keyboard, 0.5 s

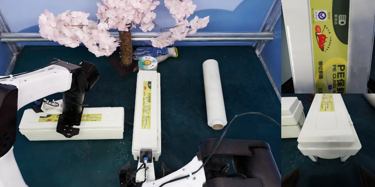R 14 692 271, 4 47 88, 100 -1 -4, 96. L -239 675 419, -27 96 2, 0 -3 100, 97. Camera 739, 0 78 63, 100 0 0

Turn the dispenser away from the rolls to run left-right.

L> a1 w1
